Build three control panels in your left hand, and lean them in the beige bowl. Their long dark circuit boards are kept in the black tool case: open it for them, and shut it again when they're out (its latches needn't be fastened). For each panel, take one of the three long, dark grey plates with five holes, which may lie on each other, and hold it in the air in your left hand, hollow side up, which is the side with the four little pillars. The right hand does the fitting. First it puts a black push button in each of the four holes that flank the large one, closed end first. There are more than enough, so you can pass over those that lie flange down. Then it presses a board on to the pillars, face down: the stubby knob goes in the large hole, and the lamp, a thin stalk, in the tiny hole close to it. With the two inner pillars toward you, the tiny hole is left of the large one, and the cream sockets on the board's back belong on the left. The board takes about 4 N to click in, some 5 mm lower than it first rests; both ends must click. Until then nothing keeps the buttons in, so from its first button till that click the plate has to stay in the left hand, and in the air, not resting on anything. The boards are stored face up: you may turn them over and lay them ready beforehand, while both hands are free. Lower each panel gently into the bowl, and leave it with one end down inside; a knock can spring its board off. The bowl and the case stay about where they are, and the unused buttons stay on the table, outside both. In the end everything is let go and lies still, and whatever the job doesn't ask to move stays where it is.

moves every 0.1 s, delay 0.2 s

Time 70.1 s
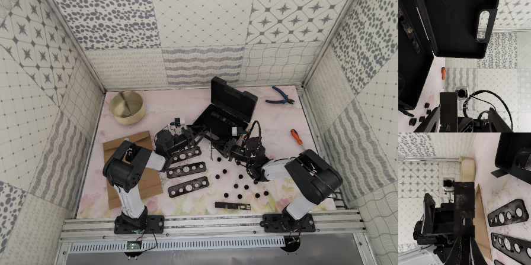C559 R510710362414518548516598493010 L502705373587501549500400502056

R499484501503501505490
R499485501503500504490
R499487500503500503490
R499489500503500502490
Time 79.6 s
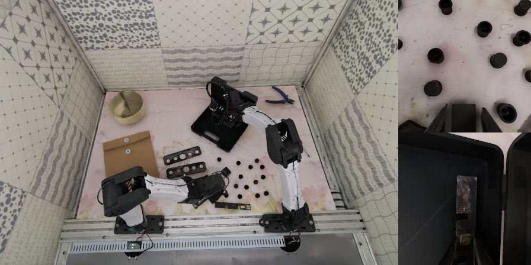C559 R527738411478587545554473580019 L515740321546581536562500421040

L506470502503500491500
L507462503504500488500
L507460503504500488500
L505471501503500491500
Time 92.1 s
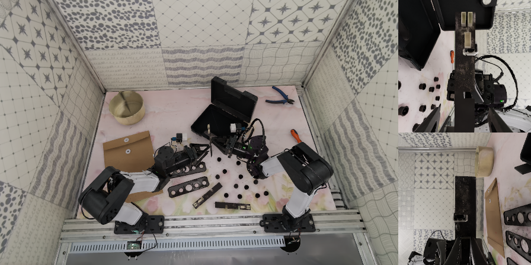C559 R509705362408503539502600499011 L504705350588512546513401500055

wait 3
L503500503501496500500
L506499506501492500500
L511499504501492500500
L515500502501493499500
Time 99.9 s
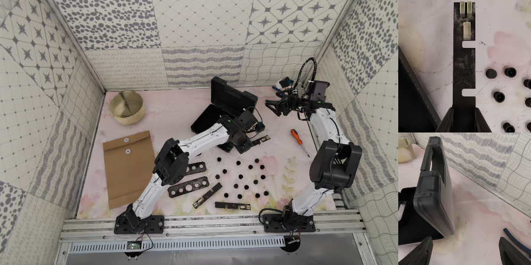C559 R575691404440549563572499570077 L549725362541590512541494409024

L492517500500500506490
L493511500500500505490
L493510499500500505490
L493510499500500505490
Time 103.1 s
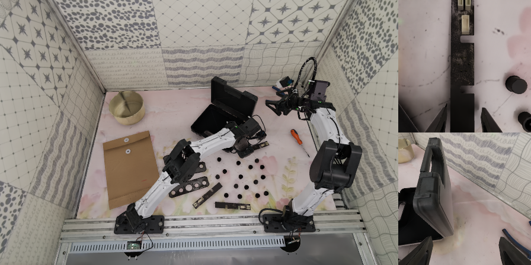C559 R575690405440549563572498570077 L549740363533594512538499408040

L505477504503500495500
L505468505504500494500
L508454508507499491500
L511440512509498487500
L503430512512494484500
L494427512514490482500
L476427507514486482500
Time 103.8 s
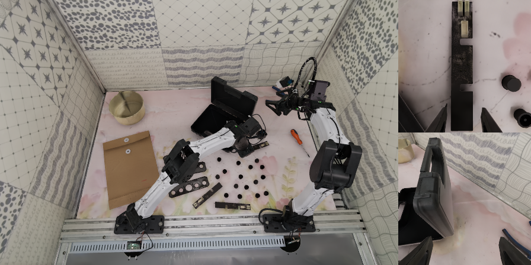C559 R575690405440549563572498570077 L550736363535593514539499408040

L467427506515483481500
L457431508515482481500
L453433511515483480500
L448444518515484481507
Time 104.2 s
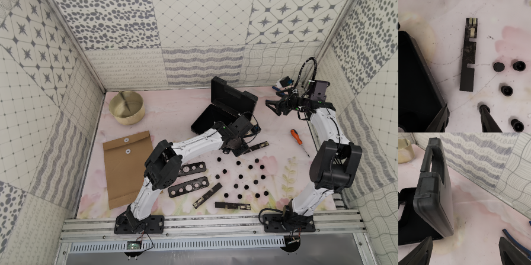C559 R575690405440549563572498570077 L541721360542587526547504412040

L443454523514484482507
L441462525513485484500
L440466524512486485500
R489501499501496499500 L441466523513487485511
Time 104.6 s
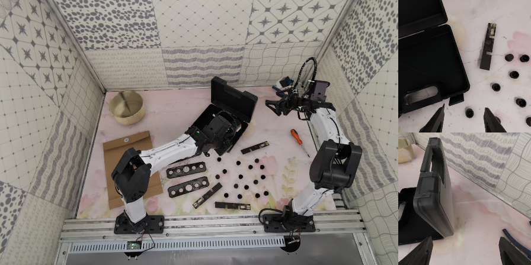C559 R575690405440549563572498570077 L522710361547579540560505420046

R479502497503493498500 L441466521513489484511
R464504497504489498492 L442466519513490484506
R451506496504486497492 L443466518514491485500
R452506504504488498489 L444467517514492485511
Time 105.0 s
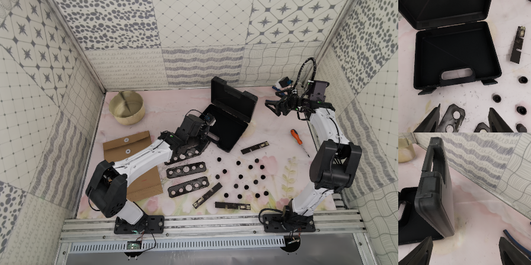C559 R573691404439549562570498571076 L499706367545571553573505431056

R460510511503493498494 L445468516514493486511
R474513513502497499500 L443469517514493487514
R482512512501499499500 L442469516515492488508
R490506509 L450474513513493490505
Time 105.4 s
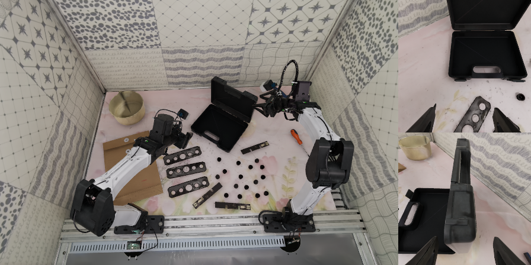C559 R558694404431548554560496580064 L478701372544562565582501443068

R495503507 L459478510511493493500
R498501505 L479481507510498495500
R499501504 L493483504509500497500
R499501504 L501483501508502498500
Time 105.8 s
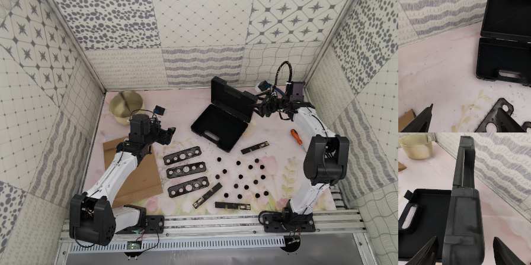C559 R555696406430548553559495581064 L460698376539556573589498454075

R499501504 L502483501508502498500
R499501503 L501483501508502498500
R499500502 L500483502508502498500
R499498502 L501485502507501499500
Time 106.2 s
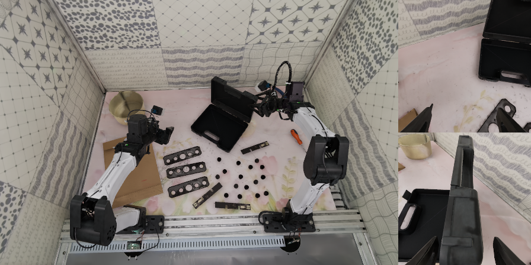C559 R555696406431548554559495580064 L459698376539554574589497455075

R500498502 L500490502504501499500
R500498501 L499497501
R500498501
R500498501
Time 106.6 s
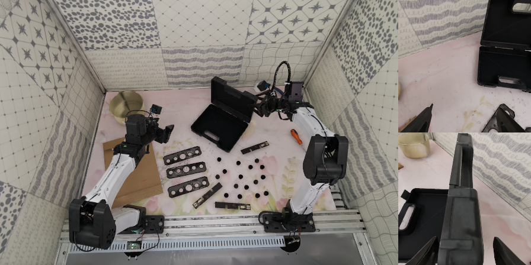C559 R555697407432549554560495580064 L459694376542549577588499453075

R500498501
R500498501
R500498501
R500497500
R500498500
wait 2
R499499500
R498499501
R499499501500500500460
R499500501500500500460
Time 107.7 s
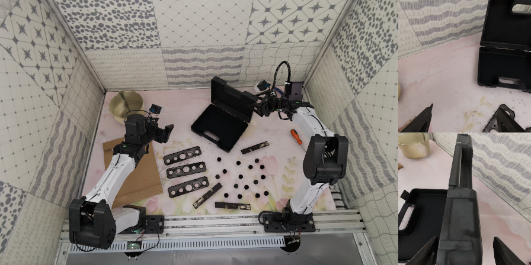C559 R555697407432549554560495580064 L459694377542549577588499453075

R499501500500500500479
R499501500500499500494
R499501500500499499494
R499501500500499499494
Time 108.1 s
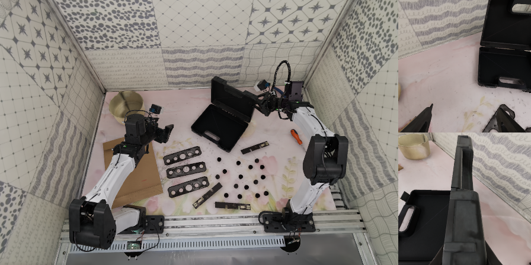C559 R555696407432549555560495580031 L459694377542549577588499453075

R498498499508501494504
R498495498517503489500
R493495489524504484500
R491494482529505480500
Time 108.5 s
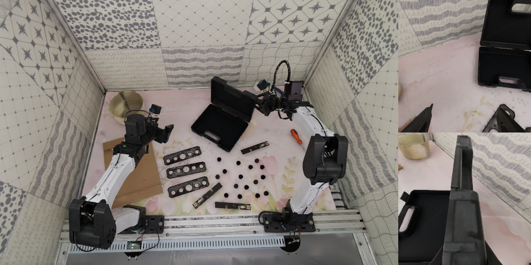C559 R554696407432548555560494580031 L459694376542549577588499453075

R490496479531506479500
R491497478531506479500
R492497479532507479500
R493497479532507479500
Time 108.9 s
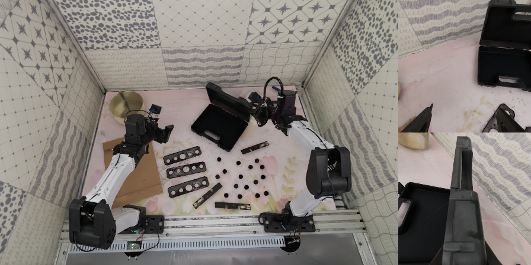C559 R548697399439545565557467575031 L459694376542549577588499453075

R491506476530504479514
R489513473527501479510
R487522471518491478519
R486527470509483478511
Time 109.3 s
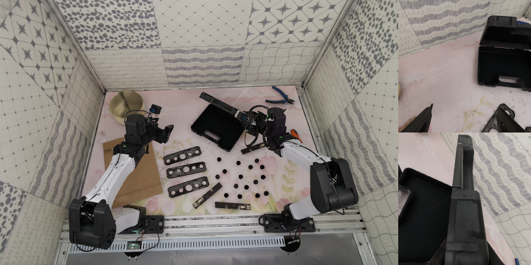C559 R541702389447538576547439564038 L459694376542549576588499453075

R490521478507480478507
R491519480506478478500
R490520483510480478500
R489520486514482478500
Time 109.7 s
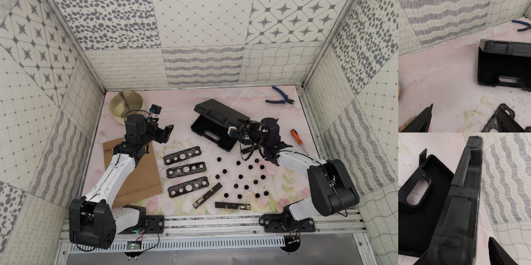C559 R537709381444541572522424561053 L459694376542549576588499453075

R491521487516485481500
R494524487516488483500
R499526487515490486492
R501525488514492487492
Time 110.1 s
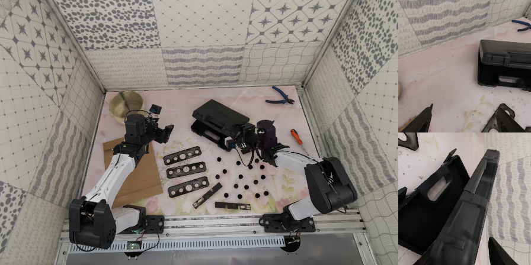C559 R533715377440545566496416554053 L459694376542549576588499453075

R504521489511493490500
R506517488509494491500
R510513487507496494500
R514512484504496495500
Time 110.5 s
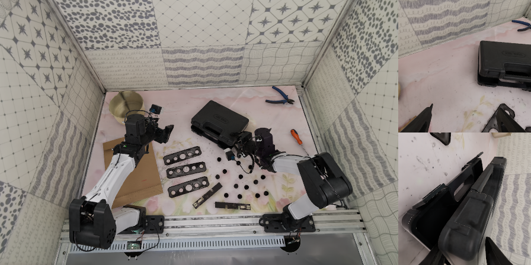C559 R532724373439547564480413545046 L459694376542549576588499453075

R518513479499498498500
R521512477495499500500
R523498478490505507500
R524486480484509512500
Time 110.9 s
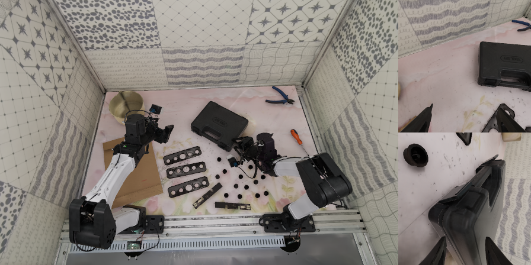C559 R536730368439549562474414543046 L459694376542549576588499453075

R520477488488510513500
R517476494491508511500
R510489495493505507500
R506496496494503505500
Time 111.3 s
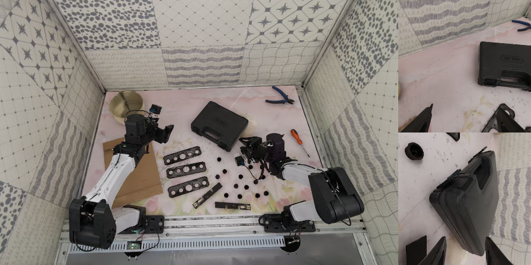C559 R542722366440547565485414548046 L459694376542549576588499453075

R502500495495502503500
R502499495496501503500
R502498496497501502500
R502497497498501502500
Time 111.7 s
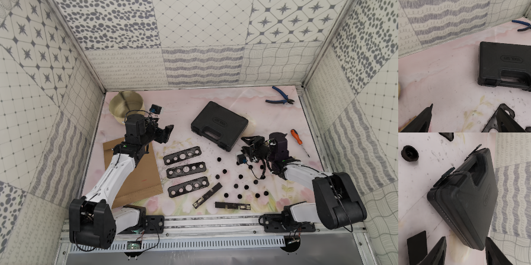C559 R543721366440547564489415552046 L459694376542549576588499453075

R502497498
R502498499
hold
hold
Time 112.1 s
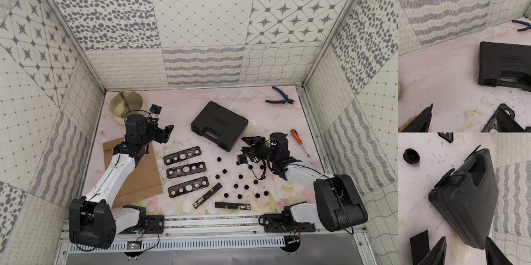C559 R544720365440548564491416554046 L459694376542549576588499453075

hold
hold
R502507497491516502500
R505513494481532503500
R496514484475543505500
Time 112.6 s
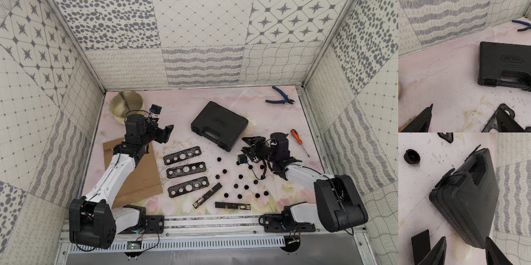C559 R544720365440548564492417555046 L459694376542549576588499453075

R491516477471549505500
R486511474472549505500
R486506475473549505500
R485505473474549505500
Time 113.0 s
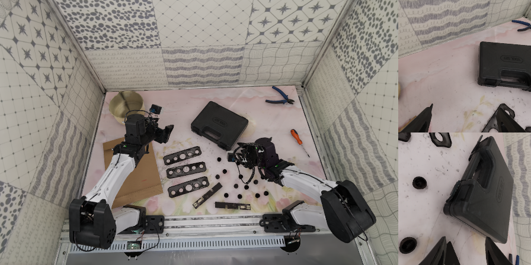C559 R536722359456561566514431572046 L459694376542549576588499453075

R485510471472548503500
R481513468472547503500
R479512467473546503500
R472516465474545503500
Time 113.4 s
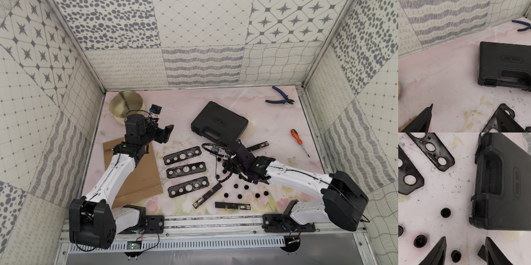C559 R523719350474575561546455576046 L459694376542549576588499453075

R467519463474543502500
R463525460475541501510
R461528458475539501510
R460530457475536501506
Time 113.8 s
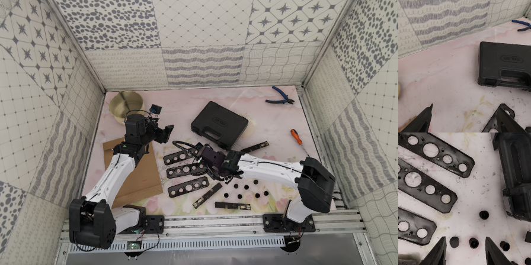C559 R507721341488588545575478562048 L459694376542549576588499453075

R457529459476534501500
R463525469482525500500
R468522478488516499500
R487517486494509497500
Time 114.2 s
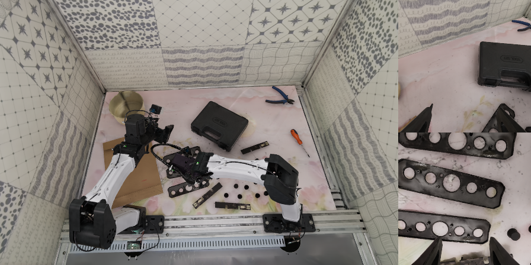C559 R489727330493596526593496537055 L459694376542549576588499453075

R498513492497504495500
R506511495499502494500
R506510497500500494500
R505511498501499494500
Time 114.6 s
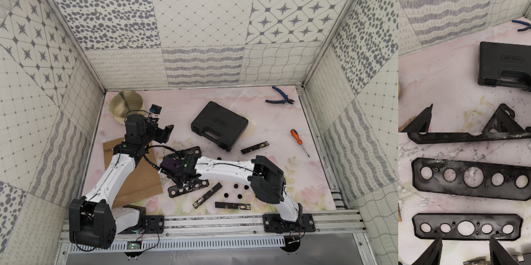C559 R482729326493598519596502527055 L459694376542549576588499453075

R505512498501499494500
R504510498501499495500
R504506500501499496500
R502501502
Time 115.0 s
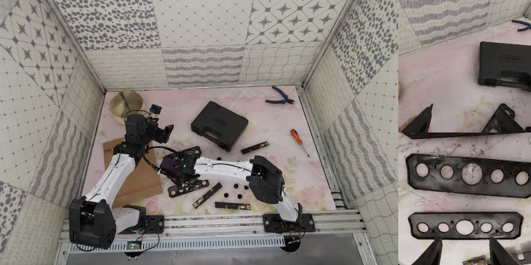C559 R482731325496598517596499527055 L459694376542549576588499453075

R501499503
R500499502
hold
hold
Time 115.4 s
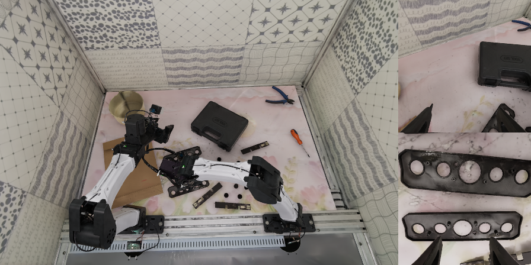C559 R483732325498598518596497527055 L459694376542549576588499453075

hold
hold
R494511500501498504500
R487520500502496507500
R492528499501497503500
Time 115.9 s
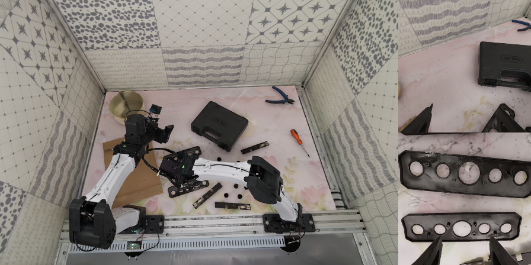C559 R483732325498598519596497527055 L459694376542549576588499453075

R498528497500498499500
R499520498
R502512498
R502506499
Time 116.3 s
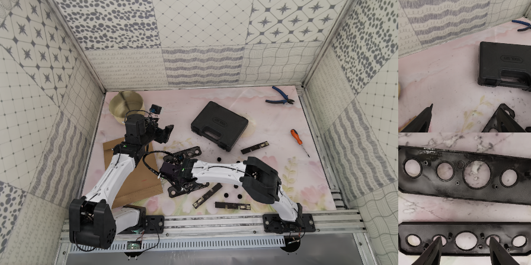C559 R481739325497598519596498528055 L459694376542549576588499453075

R501504499
R502504498
R502504498
R502503498
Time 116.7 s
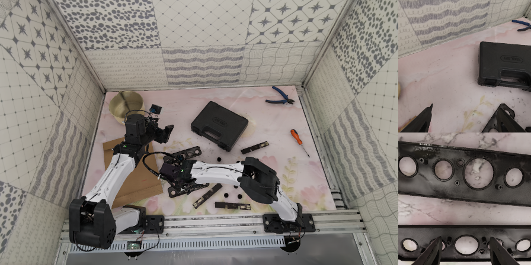C559 R481740325497598519596497529055 L459694376542549576588499453075

hold
hold
hold
hold
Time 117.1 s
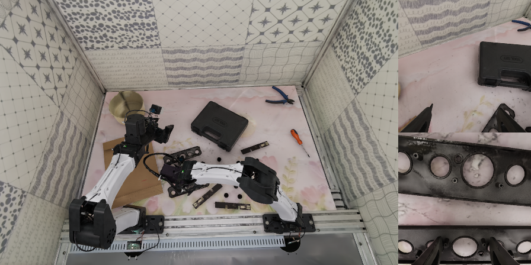C559 R482741325497598519596497529055 L459694376542549576588499453075

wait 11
R500500500
R500502500
R500502500
hold
R499502501500500500495
R499502501500500500495
R500502501499500500492
R500502501499500499492
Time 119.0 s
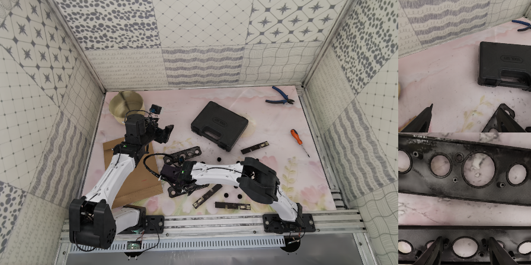C559 R482742325497598519596497529052 L459694376542549576588499453075

R500501501499500499492
R500501500499500499492
R500501501499500499495
R500501500500500500495
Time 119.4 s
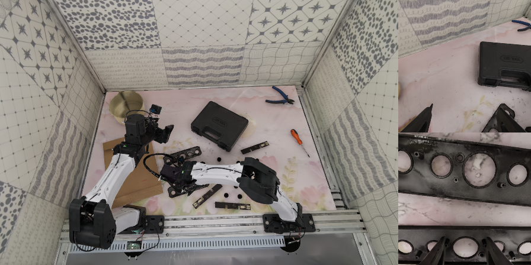C559 R482742325497598519595497530046 L459694376542549576588499453075

R500501500500500500506
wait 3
R501494500
R502486499500500501500
R503473499500498504500
R502461499501497506500
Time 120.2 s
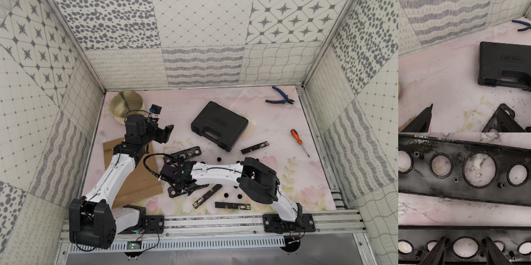C559 R482742325497598519595497530046 L459694376542549576588499453075

R515450504500493506500
R527446509500490505500
R541452516499488503500
R550460520499487500500
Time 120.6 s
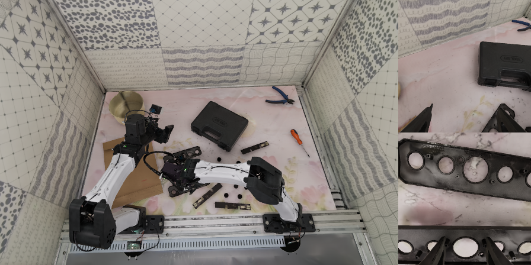C559 R484733325494598519594499534046 L459694376542549576588499453075

R552469520499485501500 L510501495501500501500
R551473519499484502500 L520502490502501501500
R552477518499483504500 L537505477503505501500
R551480519499482506500 L548505467504508500500
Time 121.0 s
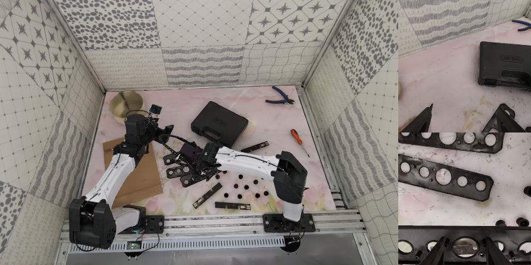C559 R501720334491598517590501544046 L461695376541550576588500452075

R553484519499483507500 L551503460505509500500
R553485519500484507500 L549502458505509499500
R544487516501490507500 L543503456505509498500
R534488513502495506500 L540504454505508498500
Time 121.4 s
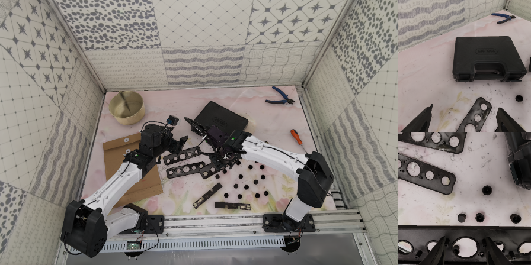C559 R521716343486598514585504552046 L479699362552550570579502439075

R517492505501496505500 L536502451506509496500
R504496498500496504500 L536499449507509494500
R498497495500496503500 L539480450513511483500
R498498495500498503500 L545460452518512473500
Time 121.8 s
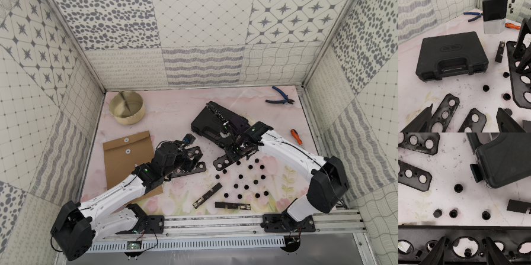C559 R530713348483597515584506554046 L492702346562547563570504429075

R498497495500498503500 L541459470525510462500
R498497495500499503500 L536463487530507453500
R498497497 L516505500520502470500
R498497499 L503539500511501487500
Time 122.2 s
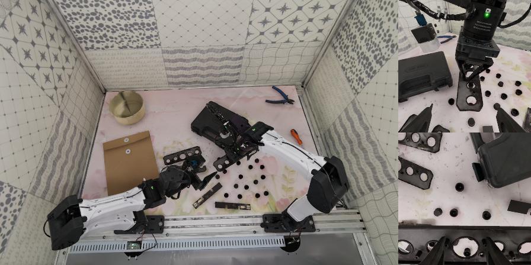C559 R530714347483597514583507555046 L506699330579525556557503418075

R498498500 L496526497509501491500
R498499501 L496496497509501490500
R498500501 L503461501511501484500
L504463502509501486500
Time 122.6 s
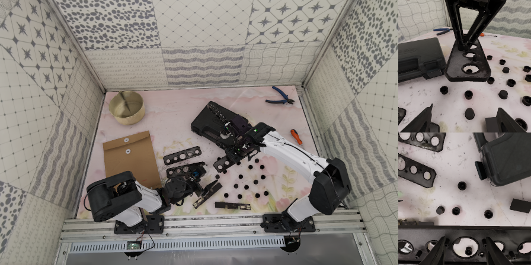C559 R530713346481597514583508556046 L507720330579523556557505418075

L502478500506501492500
L501486499504501496500
L501492499502501498500
L501496499
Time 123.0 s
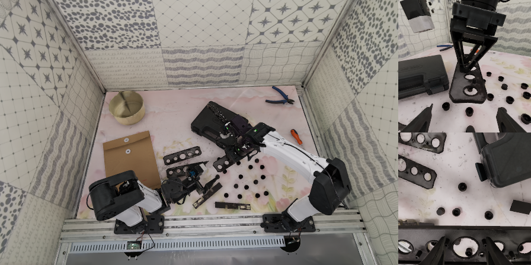C559 R529713347480597515583509556046 L508712331581510557557505418075

hold
L501502499
L500502500
L500502500
